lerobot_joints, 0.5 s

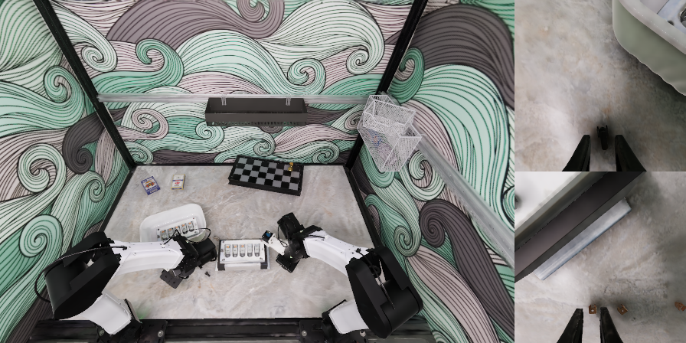R joints 27 83 39 -34 -7 -26, 218 -172 29, 13 19 -97, 81 -59 -1, 16. L joints -47 92 41 -52 -29 -113, 184 225 25, 24 47 -85, 89 -46 -1, 23. Camera -123 -65 854, 69 -1 -72, 0 -100 1
{"right_j1.pos": 26.6, "right_j2.pos": 83.2, "right_j3.pos": 39.0, "right_j4.pos": -34.4, "right_j5.pos": -6.8, "right_j6.pos": -26.5, "right_grip.pos": 18, "left_j1.pos": -46.9, "left_j2.pos": 92.4, "left_j3.pos": 41.2, "left_j4.pos": -51.9, "left_j5.pos": -29.4, "left_j6.pos": -113.4, "left_grip.pos": 25}

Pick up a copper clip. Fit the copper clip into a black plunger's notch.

{"right_j1.pos": 26.5, "right_j2.pos": 84.6, "right_j3.pos": 37.9, "right_j4.pos": -32.5, "right_j5.pos": -6.6, "right_j6.pos": -26.5, "right_grip.pos": 17, "left_j1.pos": -47.2, "left_j2.pos": 93.6, "left_j3.pos": 39.9, "left_j4.pos": -49.0, "left_j5.pos": -29.3, "left_j6.pos": -114.1, "left_grip.pos": 25}
